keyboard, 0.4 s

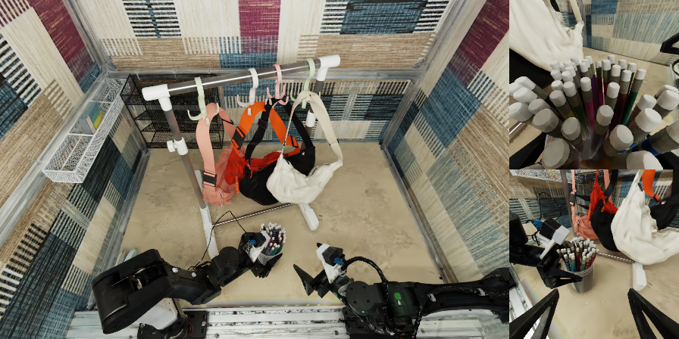R 145 706 247, -61 24 76, 78 0 63, 92. L 39 778 310, 78 24 57, 59 0 -81, 85. Camera 881, -1 78 62, 100 1 0

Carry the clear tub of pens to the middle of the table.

L> r1 x7
